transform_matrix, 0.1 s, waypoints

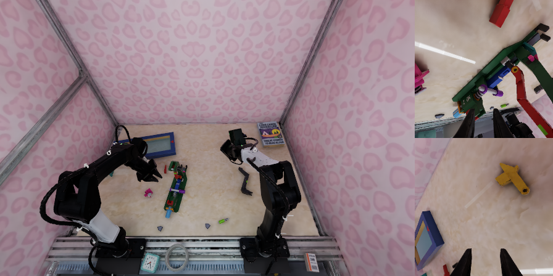R 449 -164 101, 56 30 -77, -42 -70 -58, 33. L 284 178 101, -7 -48 -87, 57 -74 36, 22. Camera -114 -80 884, 64 1 -77, 0 -100 -2
right matrix: 0.711 -0.425 0.561 0.449 -0.653 -0.696 0.300 -0.164 0.263 -0.579 -0.772 0.101; gripper: 0.033
left matrix: 0.819 0.569 -0.073 0.284 0.469 -0.738 -0.485 0.178 -0.329 0.363 -0.872 0.101; gripper: 0.022

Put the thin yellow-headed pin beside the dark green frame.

right matrix: 0.678 -0.494 0.544 0.466 -0.638 -0.763 0.102 -0.198 0.365 -0.416 -0.833 0.077; gripper: 0.034
left matrix: 0.909 0.413 0.061 0.292 0.401 -0.821 -0.407 0.184 -0.118 0.394 -0.912 0.101; gripper: 0.021
